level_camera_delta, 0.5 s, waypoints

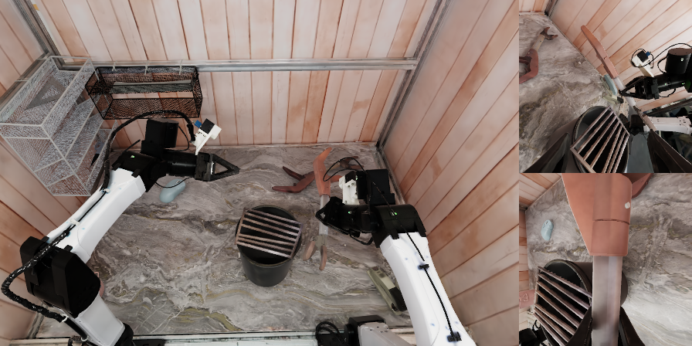R 158 648 388, -44 76 48, 83 55 -11, 22. L -79 557 470, 95 30 8, 28 -71 -64, 72. Camera 884, -1 77 64, 100 1 0

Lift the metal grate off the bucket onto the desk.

R571599515477508435478 L531544451549553521499
